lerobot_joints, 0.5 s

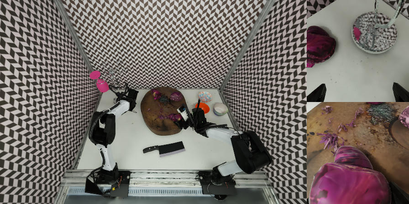R joints 20 86 38 11 -20 -15, 352 -115 103, 57 57 -59, 70 -71 -1, 83. L joints -14 110 80 -32 -34 -51, 461 290 111, 49 46 -74, 71 -70 4, 93. Camera -112 46 882, 62 2 -78, 1 -100 -2
{"right_j1.pos": 20.1, "right_j2.pos": 86.0, "right_j3.pos": 37.5, "right_j4.pos": 11.2, "right_j5.pos": -20.0, "right_j6.pos": -14.5, "right_grip.pos": 88, "left_j1.pos": -14.2, "left_j2.pos": 109.6, "left_j3.pos": 79.9, "left_j4.pos": -32.2, "left_j5.pos": -34.0, "left_j6.pos": -51.3, "left_grip.pos": 99}

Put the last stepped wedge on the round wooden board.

{"right_j1.pos": 20.1, "right_j2.pos": 86.0, "right_j3.pos": 37.5, "right_j4.pos": 11.2, "right_j5.pos": -20.0, "right_j6.pos": -14.5, "right_grip.pos": 77, "left_j1.pos": -3.2, "left_j2.pos": 109.4, "left_j3.pos": 80.1, "left_j4.pos": -37.9, "left_j5.pos": -28.4, "left_j6.pos": -49.9, "left_grip.pos": 100}
